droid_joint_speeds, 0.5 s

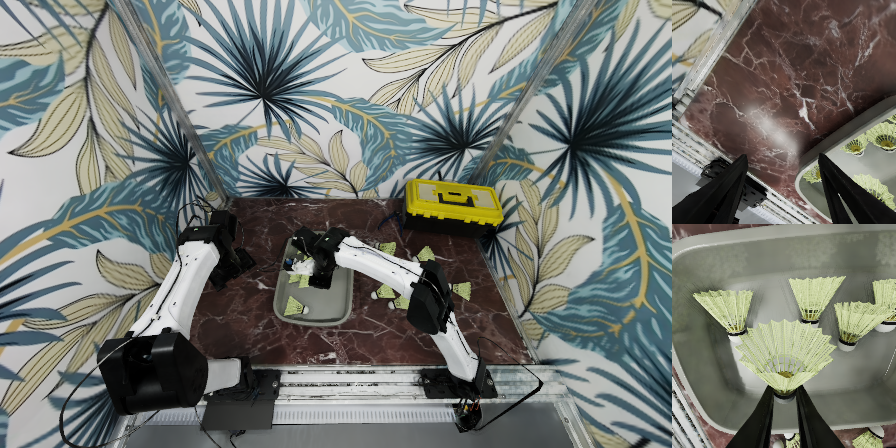R joints 55 131 121 -70 -1 -26, 272 100 101, 5 16 -99, 99 -15 3, 24. L joints 5 81 70 -72 -6 -39, 261 344 159, 12 11 -99, 70 -72 0, 74. Camera -43 58 798, 62 -2 -78, -1 -100 2

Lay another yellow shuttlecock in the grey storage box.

[0.00, 0.00, 0.00, 0.00, -0.01, 0.01, 0.87, 0.00, 0.00, 0.00, 0.00, 0.00, 0.00, 0.22]
